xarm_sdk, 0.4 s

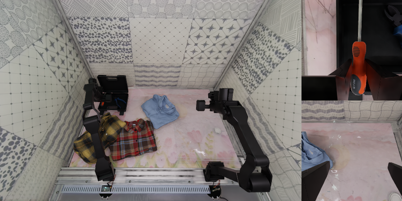R 351 -295 269, 73 3 -68, 1 -100 -2, 86. L 522 459 70, 31 2 -95, -1 -100 -2, 15. Camera -115 61 868, 63 0 -78, 0 -100 1
right.set_servo_cartesian([350.6, -294.6, 269.3, -178.2, -46.8, -0.5])
right.set_gripper_position(850)
left.set_servo_cartesian([522.5, 459.1, 70.1, -178.5, -18.0, -0.8])
left.set_gripper_position(145)

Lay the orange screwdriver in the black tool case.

right.set_servo_cartesian([350.6, -294.4, 269.3, -178.3, -46.8, -0.4])
left.set_servo_cartesian([523.3, 458.1, 59.6, -178.9, -16.7, -0.7])
left.set_gripper_position(0)
